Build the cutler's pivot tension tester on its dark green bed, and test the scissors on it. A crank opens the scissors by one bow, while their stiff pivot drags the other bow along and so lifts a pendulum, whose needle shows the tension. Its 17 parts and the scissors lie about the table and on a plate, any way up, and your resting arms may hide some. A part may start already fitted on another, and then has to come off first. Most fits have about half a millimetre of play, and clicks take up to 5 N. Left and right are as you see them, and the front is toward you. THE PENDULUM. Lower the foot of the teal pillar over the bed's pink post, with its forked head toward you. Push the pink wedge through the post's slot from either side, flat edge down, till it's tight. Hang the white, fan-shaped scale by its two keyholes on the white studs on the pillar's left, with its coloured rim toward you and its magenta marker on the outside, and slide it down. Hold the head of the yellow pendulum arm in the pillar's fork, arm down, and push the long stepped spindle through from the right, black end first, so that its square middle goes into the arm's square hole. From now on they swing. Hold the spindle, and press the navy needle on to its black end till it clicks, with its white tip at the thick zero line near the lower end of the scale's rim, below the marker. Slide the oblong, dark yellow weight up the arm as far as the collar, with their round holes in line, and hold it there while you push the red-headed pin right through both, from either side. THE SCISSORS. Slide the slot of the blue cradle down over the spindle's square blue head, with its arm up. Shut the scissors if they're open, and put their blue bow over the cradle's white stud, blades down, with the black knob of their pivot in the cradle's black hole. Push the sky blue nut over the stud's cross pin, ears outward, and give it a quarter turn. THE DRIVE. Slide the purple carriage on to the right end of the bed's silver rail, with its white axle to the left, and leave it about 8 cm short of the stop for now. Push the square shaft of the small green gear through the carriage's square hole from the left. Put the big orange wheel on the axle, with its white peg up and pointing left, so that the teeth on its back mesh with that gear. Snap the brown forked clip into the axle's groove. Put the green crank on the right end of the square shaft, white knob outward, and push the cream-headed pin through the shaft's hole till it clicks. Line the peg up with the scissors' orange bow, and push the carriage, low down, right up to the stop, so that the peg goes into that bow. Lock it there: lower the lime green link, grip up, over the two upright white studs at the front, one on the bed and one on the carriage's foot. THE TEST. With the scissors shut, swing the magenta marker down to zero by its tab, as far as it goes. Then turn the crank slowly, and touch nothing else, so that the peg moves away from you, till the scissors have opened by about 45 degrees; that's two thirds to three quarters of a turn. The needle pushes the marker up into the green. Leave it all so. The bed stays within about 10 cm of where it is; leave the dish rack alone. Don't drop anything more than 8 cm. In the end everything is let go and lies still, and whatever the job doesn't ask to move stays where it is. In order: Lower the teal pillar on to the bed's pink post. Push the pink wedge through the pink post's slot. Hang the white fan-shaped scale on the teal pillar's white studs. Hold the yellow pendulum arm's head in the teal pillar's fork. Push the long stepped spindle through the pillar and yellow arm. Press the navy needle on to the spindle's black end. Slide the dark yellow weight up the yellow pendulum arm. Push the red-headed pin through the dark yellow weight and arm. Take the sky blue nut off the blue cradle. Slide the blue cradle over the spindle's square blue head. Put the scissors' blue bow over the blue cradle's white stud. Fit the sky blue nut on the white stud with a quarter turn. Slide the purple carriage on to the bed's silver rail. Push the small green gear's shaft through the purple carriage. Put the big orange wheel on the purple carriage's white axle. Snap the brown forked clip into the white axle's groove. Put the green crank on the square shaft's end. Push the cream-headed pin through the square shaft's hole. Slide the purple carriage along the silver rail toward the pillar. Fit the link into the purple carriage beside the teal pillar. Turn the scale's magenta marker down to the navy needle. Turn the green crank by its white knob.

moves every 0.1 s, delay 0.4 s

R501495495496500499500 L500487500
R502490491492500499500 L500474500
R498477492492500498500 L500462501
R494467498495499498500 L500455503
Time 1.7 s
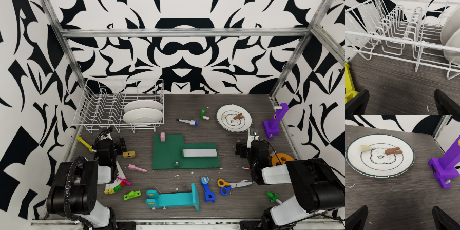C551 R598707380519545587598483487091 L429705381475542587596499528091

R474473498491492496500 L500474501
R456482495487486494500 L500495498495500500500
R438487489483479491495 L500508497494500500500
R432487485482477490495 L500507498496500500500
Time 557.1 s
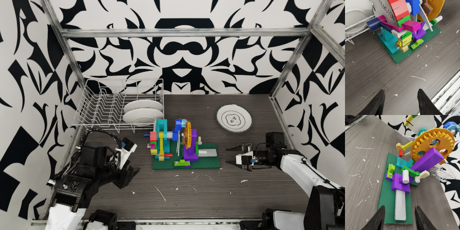C551 R559683348408533522500444583042 L469667329548571552580491440045

hold
hold
hold
hold
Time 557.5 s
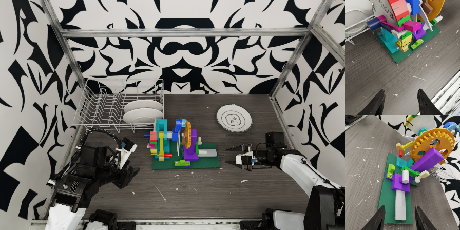C551 R559683348408533522500444583042 L469667329548571552580491440045

hold
hold
hold
hold
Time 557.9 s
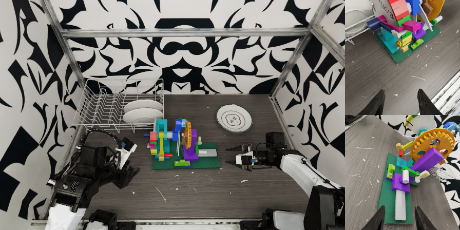C551 R559683348408533522500444583042 L469667329548571552580491440045

done
